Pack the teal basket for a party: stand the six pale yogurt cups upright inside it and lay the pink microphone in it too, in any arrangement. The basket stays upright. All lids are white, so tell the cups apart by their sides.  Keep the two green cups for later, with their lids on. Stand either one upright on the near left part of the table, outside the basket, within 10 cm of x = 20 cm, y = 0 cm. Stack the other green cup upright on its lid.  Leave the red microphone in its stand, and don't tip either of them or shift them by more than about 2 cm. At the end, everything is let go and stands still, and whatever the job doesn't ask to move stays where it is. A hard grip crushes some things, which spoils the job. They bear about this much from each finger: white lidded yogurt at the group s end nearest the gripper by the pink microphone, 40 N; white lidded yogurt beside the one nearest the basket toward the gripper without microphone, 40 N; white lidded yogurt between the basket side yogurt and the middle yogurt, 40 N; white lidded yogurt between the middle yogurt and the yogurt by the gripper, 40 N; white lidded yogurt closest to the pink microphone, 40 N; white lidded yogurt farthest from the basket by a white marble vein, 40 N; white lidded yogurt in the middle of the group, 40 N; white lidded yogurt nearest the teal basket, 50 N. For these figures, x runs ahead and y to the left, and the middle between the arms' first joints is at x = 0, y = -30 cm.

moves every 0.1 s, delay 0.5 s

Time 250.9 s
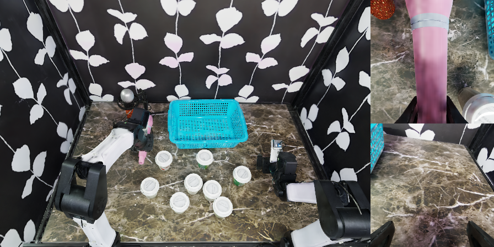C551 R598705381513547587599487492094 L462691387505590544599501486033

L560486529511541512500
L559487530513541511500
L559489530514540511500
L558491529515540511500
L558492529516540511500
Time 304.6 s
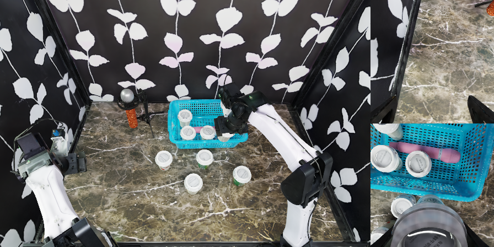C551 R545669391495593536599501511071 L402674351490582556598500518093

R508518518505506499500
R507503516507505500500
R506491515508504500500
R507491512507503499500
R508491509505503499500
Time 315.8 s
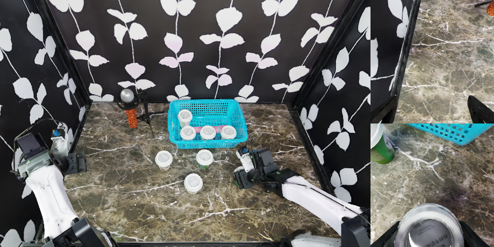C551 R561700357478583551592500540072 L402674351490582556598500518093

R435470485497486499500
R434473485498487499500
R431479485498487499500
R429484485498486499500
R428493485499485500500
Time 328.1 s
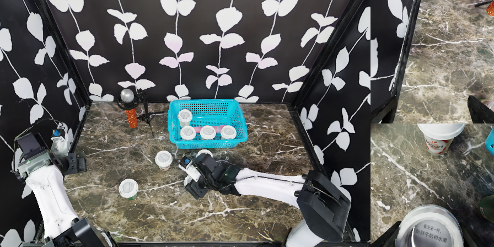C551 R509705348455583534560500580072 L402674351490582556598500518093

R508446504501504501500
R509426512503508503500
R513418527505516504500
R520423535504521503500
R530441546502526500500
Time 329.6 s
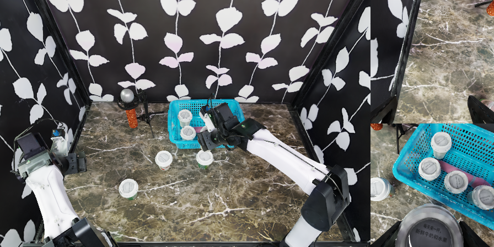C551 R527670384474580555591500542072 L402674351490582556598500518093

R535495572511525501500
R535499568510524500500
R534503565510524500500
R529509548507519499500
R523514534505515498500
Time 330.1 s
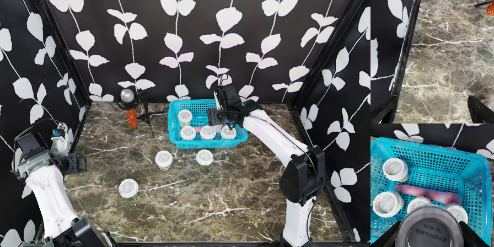C551 R540673412492577563599499514072 L402674351490582556598500518093

R515507516503509498500
R509496508504506499500
R507486504505505499500
R506483505505504500500
R506483504505504499500
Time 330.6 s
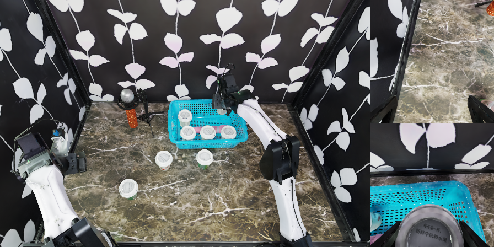C551 R549681436507572569600500490072 L402674351490582556598500518093

R506483504505504499500
R506484504505504499500
R506485504505504499500
R506485504505504499500
R506485504505504499500
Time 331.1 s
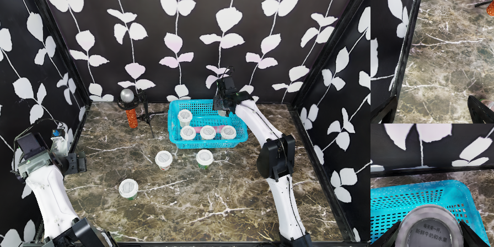C551 R550683437509573568599499489072 L402674351490582556598500518093

R505485504505504500500
R505485504505504500500
R504485504505503500500
R504485504505503500500
R504485504505502500500
R503485504505502500500
R503486504504502500500
R504486504504502500500
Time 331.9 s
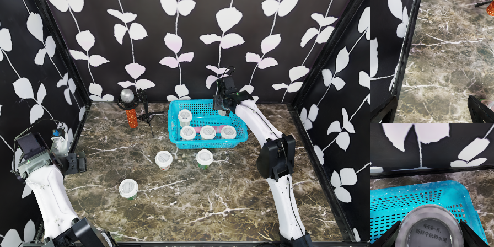C551 R551683437510573568599499487072 L402674351490582556598500518093

R503486504504502500500
R504487503504502500500
R504487503504502500500
R504488503504502500500
R504488503504502500500
R504488503504502500500
R504488503504502500500
R504504503497502500500
R504522503489502501500
R505536503486502502500
R507554496482501502500
R506554487481500501500
R501536490488499502500
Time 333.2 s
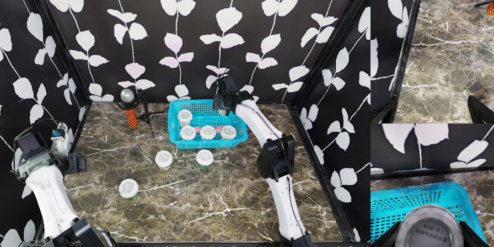C551 R551682437510572569599499487072 L402674351490582556598500518093

R498525493493499502500
R497522495495499502500
R497523496496499502500
R497525496496499501500
R497507498500499502514
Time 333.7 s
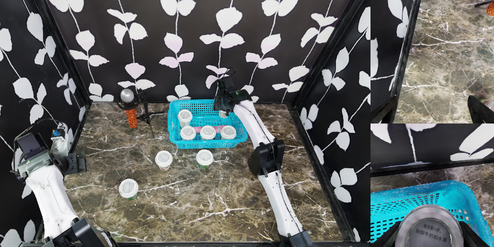C551 R553694440511580560599498484072 L402674351490582556598500518093

R496492502503499503514
R496495500501499503509
R497493498
R497492497
R497492496
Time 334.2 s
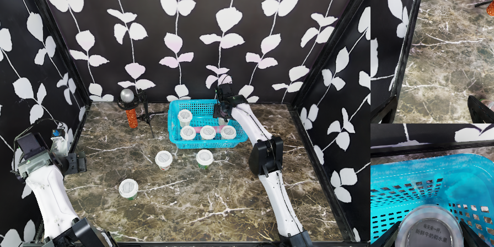C551 R554703439511582556599497484076 L402674351490582556598500518093

R499479495502499500500
R500466494505499499500
R498456490505498499500
R495449489506497498500
R488454478505493499500
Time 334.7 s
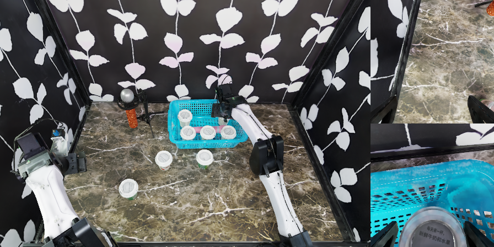C551 R553704440511582557599498484085 L402674351490582556598500518093

R482465465503490499500
R472475446502484499508
R463473440504481500508
R460472436506478502505
R459471437507477503500
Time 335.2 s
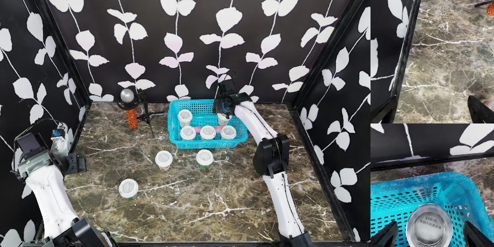C551 R554691438510578562599500484085 L402674351490582556598500518093

R461476436507477503500
R462481434506477503500
R462491432505477502500
R463498431503477502500
R467506439502479502500
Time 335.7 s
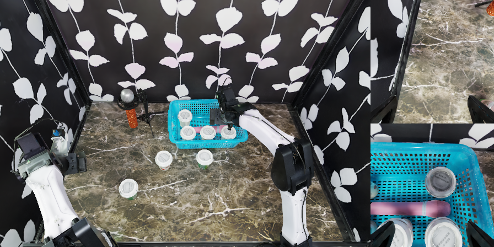C551 R545684412500577564600497504093 L402674351490582556598500518093

R471512447501482502500
R478519464501486502500
R482523477500489501500
R487525490500493501500
R490527495501495502500
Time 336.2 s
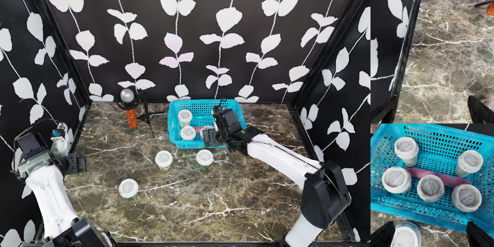C551 R532680385481573566595498530093 L402674351490582556598500518093

R491522496500496501500
R492518495499496500500
R491511496498496500500
R493509495498496500500
R495511494497496499500
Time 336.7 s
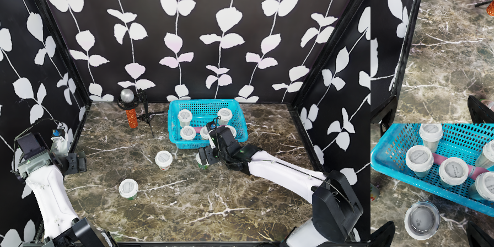C551 R528687376473571565592499539093 L402674351490582556598500518093

R495512493497496498500
R496512493496496498500
R496513493496496498500
R496513493496496498500
R496513493496496498500
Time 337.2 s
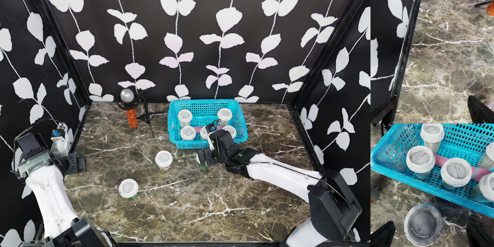C551 R527688377472569566592500539093 L402674351490582556598500518093

R496513493496496498500
R496513493496496498500
R497511493497497498500
R498509494497498498500
R499506495
R500504497
R501503497
R501503497
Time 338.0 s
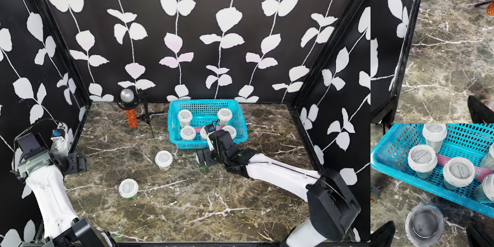C551 R526690376471571565591500541093 L402674351490582556598500518093

R501503497
R501503497
R501503497
R501503497
R500502498
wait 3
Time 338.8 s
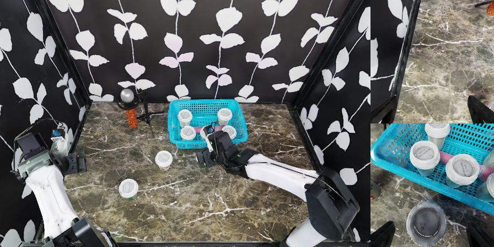C551 R526691376471571564591500542093 L402674351490582556598500518093

hold
R497510503
R494520506
R493526507
R493526507
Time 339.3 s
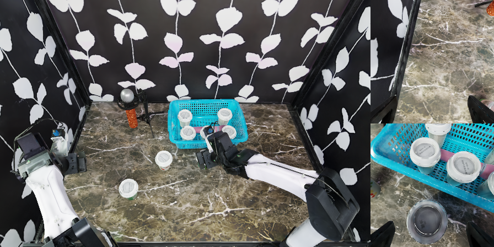C551 R526692375471572563591500542093 L402674351490582556598500518093

R494518507503500503500
R493511508504500504500
R494507508504500504500
R495505507504500503500
R497502506503500503495
R498499504503500502495
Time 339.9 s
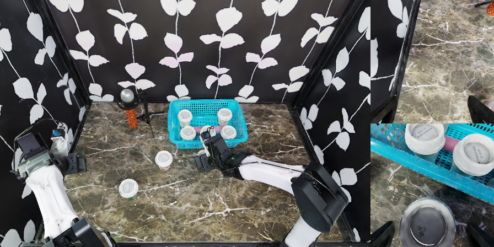C551 R525703375473575560591498542093 L402674351490582556598500518093

R498497504503500502492
R499497504502501502492
R499498503502501502492
R499498503502501501492
R499498503502501501492
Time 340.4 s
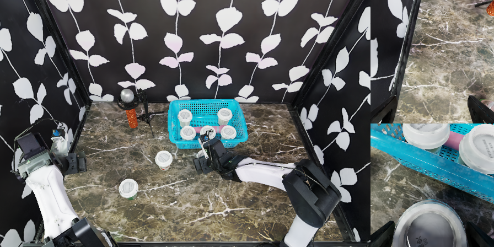C551 R524706376472574561590499543089 L402674351490582556598500518093

R500498503502501501492
R500498503502501501492
R500498503501501501492
R500499503501501501492
R500499503501501501495
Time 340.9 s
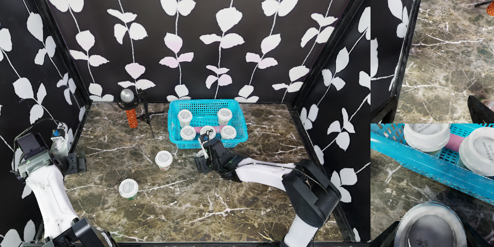C551 R523706377471573562590499543074 L402674351490582556598500518093

R500498503501501501495
R497476502503502502506
R495454502505503504500
R489447497505501504500
R485440495506500505500
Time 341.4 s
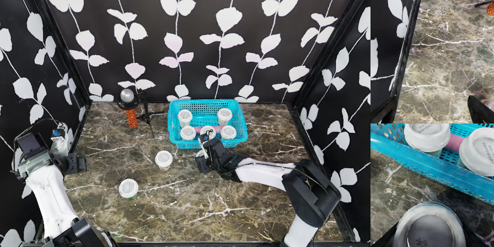C551 R523706377471573562590499543070 L402674351490582556598500518093

R472443485506497505500
R463450473505494504500
R451459464503491502500
R444463462502489501500
R440458468502489502500
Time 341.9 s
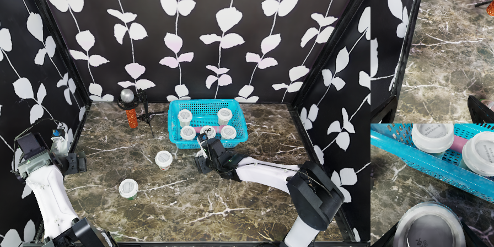C551 R521699374470573561589499545070 L402674351490582556598500518093

R437458472502488502500
R437465473501487501500
R436469472501486501500
R436470472501486501500
R436469471501485501500
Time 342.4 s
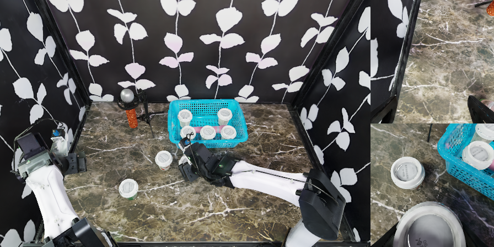C551 R499687357458573554579499561070 L402674351490582556598500518093

R442470475501486501500
R448473479501488501500
R463488488501492501500
R475501495501495501500
R489504500
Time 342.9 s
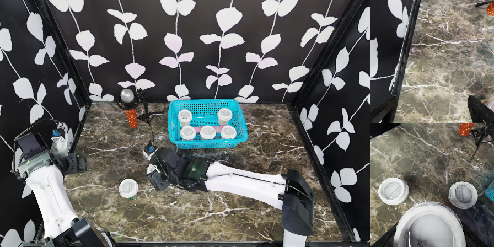C551 R471677344448573544564500577070 L402674351490582556598500518093

R493497503
R494488504502499503500
R494483504502500505500
R494483504502500505500
R494483505502500505500
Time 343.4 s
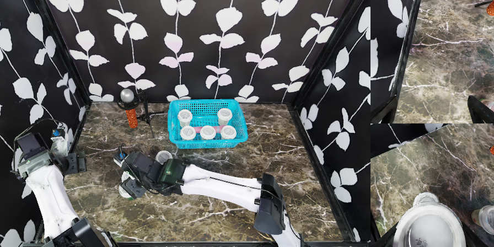C551 R457677338445575537555499584070 L402674351490582556598500518093

R494483505502500505500
R494483505502500505500
R494483505502501505500
R494483505502501505500
R495485505502501505500
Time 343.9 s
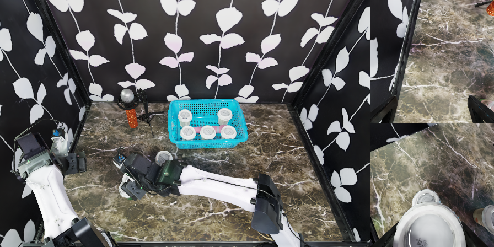C551 R457678337445575536554498584070 L402674351490582556598500518093

R496489504501501504500
R497490504501501504500
R497490504501501504500
R497490504501501503500
R497490504501501503500
R497490504501501504500
R496490504501501504500
R496491504501501504500
R496491504501501504500
R496491504501501504500
R496491504501501504500
R496491504501501504500
R496491504501501504500
R497491504501501503500
R498492503
R498494502
R499495501
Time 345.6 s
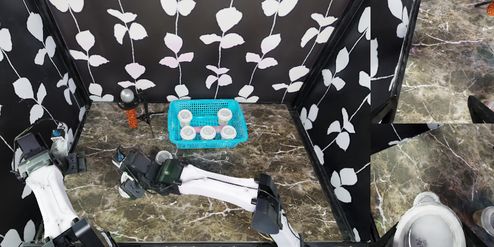C551 R456676338444574537554499584070 L402674351490582556598500518093

R499497501
R500497501
R491504504
R483511507500500500500
R478515509
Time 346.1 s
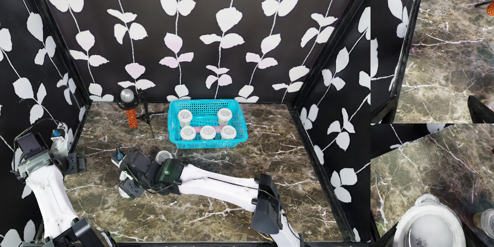C551 R455675338443573537554499584070 L402674351490582556598500518093

R479518509500500500500
R486518506
R489515505
R493515504
R496517503500500500500
R498516502
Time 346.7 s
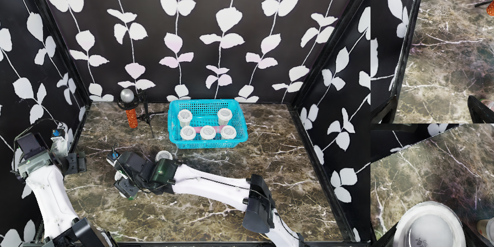C551 R449679340442572537554500584070 L402674351490582556598500518093

R500518502
R501516501499500498524
R502514501499500498524
R503514501499500497515
R505516500499500496500
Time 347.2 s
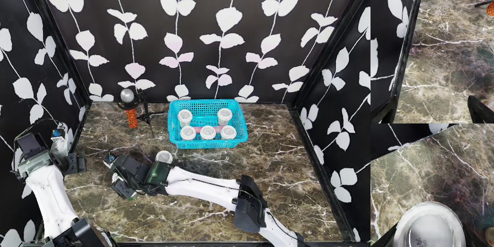C551 R446683341441572537553500585070 L402674351490582556598500518093

R506517500499500495500
R506517500499500495500
R508501499499500495500
R509484499499500496500
R514470504499503495500
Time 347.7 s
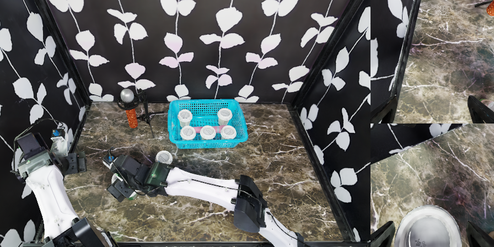C551 R444683341439570538553501585093 L402674351490582556598500518093

R518464509498506495500
R535467519497511493500
R551477528496516491500
R566502538494521487500
R573511543494523487500
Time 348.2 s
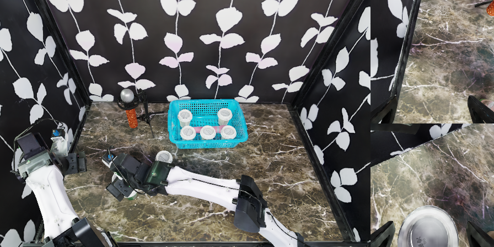C551 R444676341438568538553502585093 L402674351490582556598500518093

R570519541495523490500
R562525538496522493500
R554537536496522494500
R548544535497522496500
R538544531498519497500
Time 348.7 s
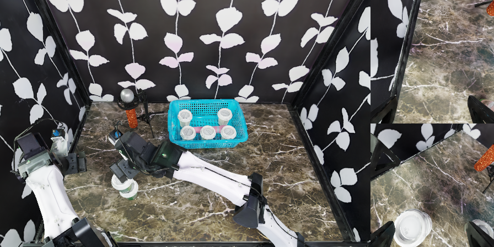C551 R456665353446571546566502575093 L402674351490582556598500518093

R529538527500515499500
R515527518502510502500
R508525510502506502500
R506516504502504501500
R506507502501503500500
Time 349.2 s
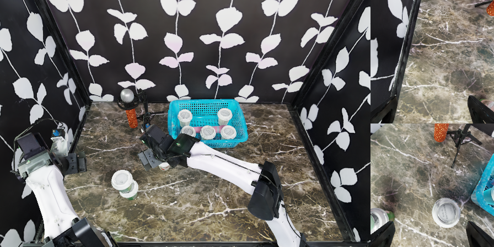C551 R477682368467579551583499555093 L402674351490582556598500518093

R506502502501503499500
R508502501501503498500
R509503500500503497500
R510504499500503497500
R510504499499502496500
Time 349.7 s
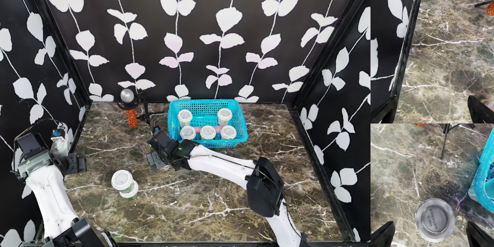C551 R479691372468578554587501550093 L402674351490582556598500518093

R510504499499502496500
R511505499499502496500
R511504499499502496500
R510505499499502496500
R511505499499502496500
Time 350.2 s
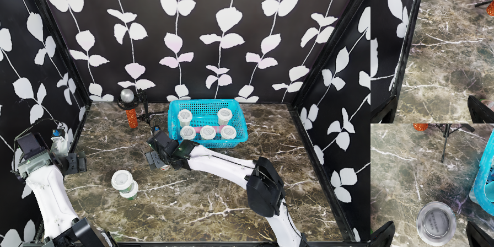C551 R478690373467577555587502549093 L402674351490582556598500518093

R510504499499502496500
R511504499499502496500
R510504499499502496500
R511504499499502496500
R510504499499502496500
R511504499499502496500
R511505499499502496500
R511505499499502496500
R510504499499502496500
R511504499499502496500
R510504499499502496500
R510504499499502496500
R510504499499502496500
R512520502499503494500
R514536505498503492500
R514544506498503492500
R514550506498503492500
R512547504498503493500
R509538503499502494500
R507529502500502496500
R508526502500501496500
R509523501499501495495
R509520500499501495495
R509518500499501495492
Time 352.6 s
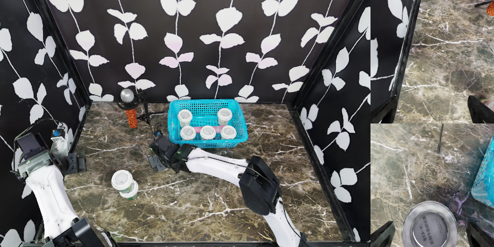C551 R480702374472579555588499547093 L402674351490582556598500518093

R509517499499501495492
R510517499499501495492
R511518499498501494492
R511518498498501494492
R511518498498501494492
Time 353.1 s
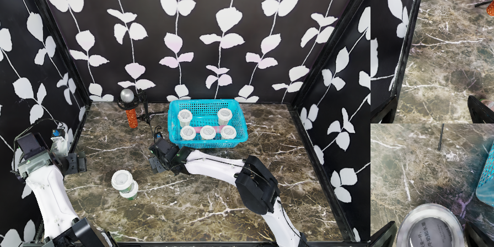C551 R479704375471578556588499547086 L402674351490582556598500518093

R510518498498501494492
R510518497498501494492
R510518497498501494495
R510518497498501494495
R509493498499501496506
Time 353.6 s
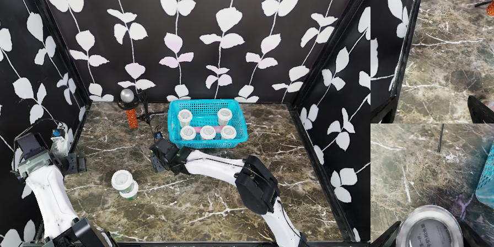C551 R479704376471577556588499547073 L402674351490582556598500518093

R509468498500501498500
R510447498501502499500
R509427500503502500500
R511409505505504503500
R516401508506506503500
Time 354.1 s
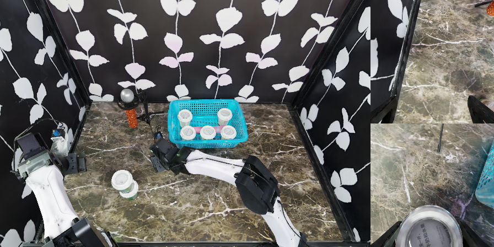C551 R479704376471577556588499547072 L402674351490582556598500518093

R524418513505507501500
R531441518503508498500
R539464524501507496500
R542476530500506496500
R546491540500506497500
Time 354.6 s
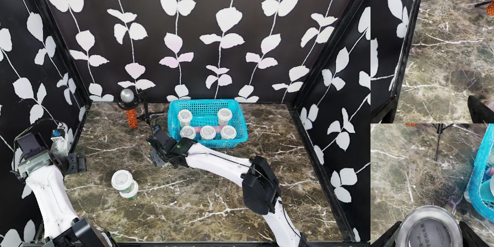C551 R479686377472577557589499546072 L402674351490582556598500518093

R548500547501505498500
R547509552501505499500
R543514554502504500500
R538506556504503503500
R534502558506502504500
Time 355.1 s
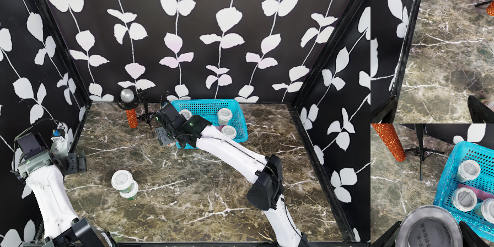C551 R491669389477574563593498536072 L402674351490582556598500518093

R534500559507502504500
R534494560508502505500
R531493557509502505500
R528497553508501504500
R517506541506500503500
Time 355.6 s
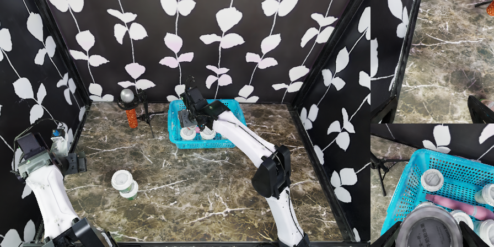C551 R512674411485574565597497525072 L402674351490582556598500518093

R507513530504498502500
R499508516503497502500
R494498509504497502500
R491488505505497503500
R492487505505497503500
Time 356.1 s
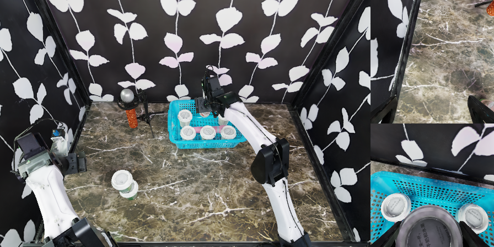C551 R528677433489569571598498517072 L402674351490582556598500518093

R493488503504498502500
R494489502503498502500
R494489502503498502500
R494489502503498502500
R494489502503498502500
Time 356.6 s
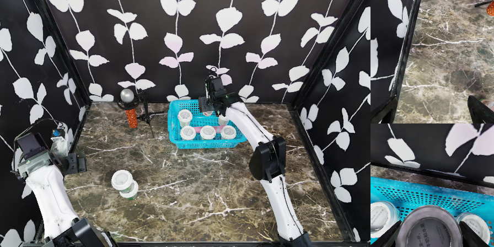C551 R530682437489570571598498517072 L402674351490582556598500518093

R494489502503498502500
R494489502503498502500
R494490502503498502500
R495492502503498501500
R496495501
R497495501
R497496500
R498497499
R498497499
